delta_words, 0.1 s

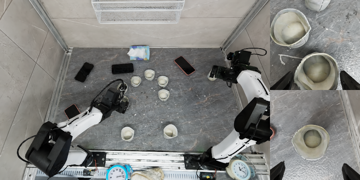R 488 739 432, 14 88 45, 95 0 -30, 90. L -98 804 295, 27 84 48, 87 0 -49, 80. Camera 842, -2 91 42, 100 2 0

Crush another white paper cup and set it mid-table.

R left 1 down 3 away 10 tipaway 1 open 1 L right 1 up 6 away 1 tipaway 0 open 1
